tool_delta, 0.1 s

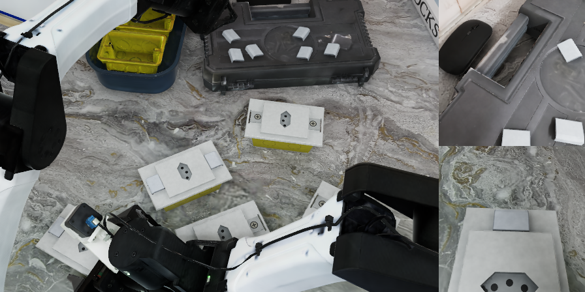R -168 695 266, -75 52 41, 48 -1 88, 89. L 10 613 663, 61 66 44, 59 -1 -81, 39. Camera 746, 1 84 54, 100 -1 0

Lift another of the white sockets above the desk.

R500500500500500500497 L500500500500500500501
